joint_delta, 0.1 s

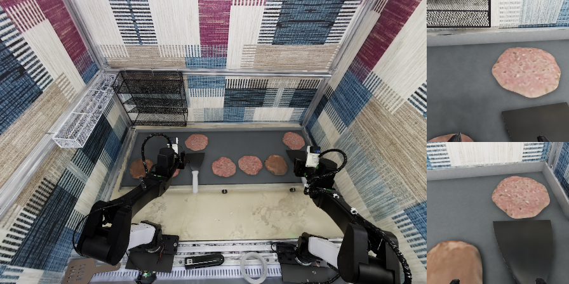R joints -8 67 28 16 -8 -2, 366 -334 156, 91 1 -41, 0 -100 -2, 53. L joints -11 69 30 13 -7 -6, 368 255 149, 89 -4 -46, -3 -100 4, 53. Camera -133 55 865, 63 4 -77, 7 -100 1

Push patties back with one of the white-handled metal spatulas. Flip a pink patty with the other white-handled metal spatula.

R470503584318475462499 L395470570286375398499
